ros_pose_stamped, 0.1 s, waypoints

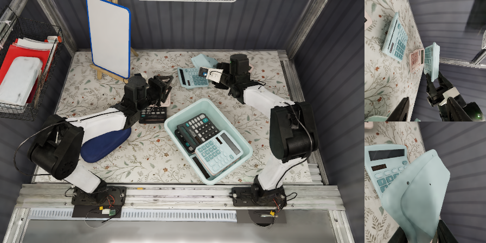R 490 -148 151, 77 39 -50, 61 -24 76, 33. L 401 41 180, 74 -61 -28, 23 -17 96, 45. Camera -126 -18 870, 46 1 -89, 1 -100 0
right_pose: {position: {x: 0.4905, y: -0.1481, z: 0.1510}, orientation: {x: 0.625, y: 0.600, z: 0.477, w: 0.148}}
right_gripper: {position: 0.0326}
left_pose: {position: {x: 0.4010, y: 0.0411, z: 0.1797}, orientation: {x: 0.722, y: 0.346, z: 0.251, w: 0.545}}
left_gripper: {position: 0.0447}

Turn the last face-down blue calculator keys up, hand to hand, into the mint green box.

right_pose: {position: {x: 0.4559, y: -0.1192, z: 0.1728}, orientation: {x: 0.591, y: 0.629, z: 0.505, w: 0.015}}
right_gripper: {position: 0.0000}
left_pose: {position: {x: 0.4109, y: 0.0003, z: 0.1870}, orientation: {x: 0.666, y: 0.380, z: 0.159, w: 0.622}}
left_gripper: {position: 0.0436}
